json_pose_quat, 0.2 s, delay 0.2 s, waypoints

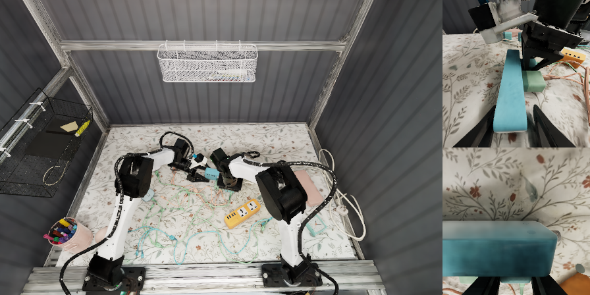R 349 -110 18, 20 -5 -98, -26 -97 0, 41. L 413 -10 17, -27 -90 -34, -96 28 2, 58. Camera -124 -63 885, 63 -1 -78, -2 -100 0
{"right": {"position": [0.349, -0.110, 0.018], "rotation": [0.013, 0.986, -0.129, 0.103], "gripper": 0.041}, "left": {"position": [0.413, -0.010, 0.017], "rotation": [0.466, 0.496, -0.650, 0.339], "gripper": 0.058}}

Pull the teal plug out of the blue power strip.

{"right": {"position": [0.350, -0.110, 0.018], "rotation": [0.014, 0.986, -0.132, 0.104], "gripper": 0.000}, "left": {"position": [0.417, -0.012, 0.033], "rotation": [0.460, 0.496, -0.648, 0.350], "gripper": 0.014}}
